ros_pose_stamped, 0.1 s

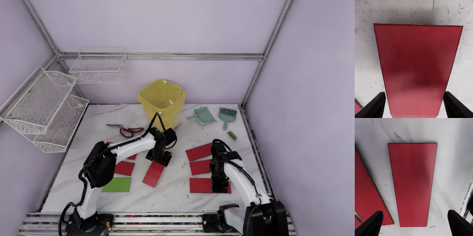R 165 -277 69, -2 0 -100, -100 2 2, 88. L 278 8 47, -2 3 -100, -39 -92 -2, 73. Camera -109 -81 905, 63 -1 -78, 0 -100 1
right_pose: {position: {x: 0.1652, y: -0.2770, z: 0.0690}, orientation: {x: 0.702, y: -0.712, z: -0.007, w: 0.004}}
right_gripper: {position: 0.0880}
left_pose: {position: {x: 0.2778, y: 0.0077, z: 0.0468}, orientation: {x: -0.980, y: 0.200, z: 0.012, w: 0.015}}
left_gripper: {position: 0.0731}

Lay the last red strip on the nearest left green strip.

right_pose: {position: {x: 0.1669, y: -0.2772, z: 0.0701}, orientation: {x: 0.701, y: -0.713, z: -0.005, w: 0.002}}
right_gripper: {position: 0.0890}
left_pose: {position: {x: 0.2779, y: 0.0051, z: 0.0537}, orientation: {x: -0.980, y: 0.200, z: 0.008, w: 0.005}}
left_gripper: {position: 0.0679}
